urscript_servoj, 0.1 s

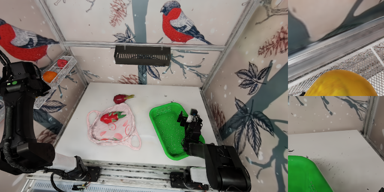R joints 0 82 12 61 11 0, 359 -339 140, 96 -20 -17, -20 -98 3, 90. L joints 26 86 102 -59 -27 -22, 313 542 367, 37 70 -61, 88 -48 -2, 63. Camera -55 -59 814, 64 4 -77, 6 -100 0
servoj([-0.0001, 1.4242, 0.2137, 1.0593, 0.1890, 0.0023]) # right
rq_move(0) # right
servoj([0.4558, 1.4971, 1.7881, -1.0340, -0.4714, -0.3904]) # left
rq_move(76) # left

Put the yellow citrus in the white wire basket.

servoj([0.4553, 1.4920, 1.7983, -1.0278, -0.4723, -0.3942]) # left
rq_move(191) # left
